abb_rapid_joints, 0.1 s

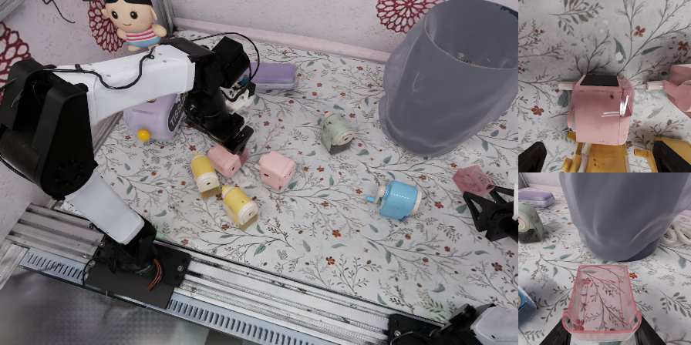R joints -36 83 22 14 -61 -42, 299 -342 84, 78 51 -36, 54 -84 -2, 54. L joints -19 89 65 -58 0 2, 278 210 103, 15 -4 -99, -37 -93 -2, 89. Camera -134 -5 695, 50 16 -85, 28 -96 -2
T_ROB_R: MoveAbsJ [-36.1,83.0,21.7,13.6,-61.1,-41.6], vmax, fine, tool0;
T_ROB_R: g_MoveTo 53.7;
T_ROB_L: MoveAbsJ [-19.1,88.6,64.6,-58.3,-0.2,2.0], vmax, fine, tool0;
T_ROB_L: g_MoveTo 88.6;

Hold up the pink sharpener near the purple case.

T_ROB_R: g_MoveTo 33.1;
T_ROB_L: MoveAbsJ [-18.7,88.7,64.8,-56.5,1.0,4.0], vmax, fine, tool0;
T_ROB_L: g_MoveTo 90.0;
